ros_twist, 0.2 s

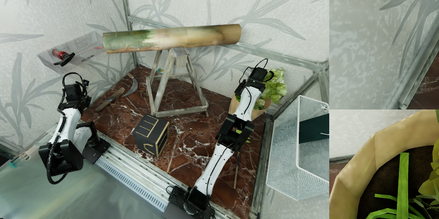R 629 -331 181, 66 1 -75, -12 -99 -12, 18. L 144 497 150, 42 73 -53, 50 -68 -54, 22. Camera -117 -236 782, 54 32 -78, 51 -86 0

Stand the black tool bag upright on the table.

right_twist: {linear: {x: -0.086, y: 0.052, z: 0.029}, angular: {x: 0.14, y: -0.03, z: 0.14}}
right_gripper: {position: 0.019}
left_twist: {linear: {x: 0.000, y: 0.000, z: 0.000}, angular: {x: 0.00, y: 0.00, z: 0.00}}
left_gripper: {position: 0.022}
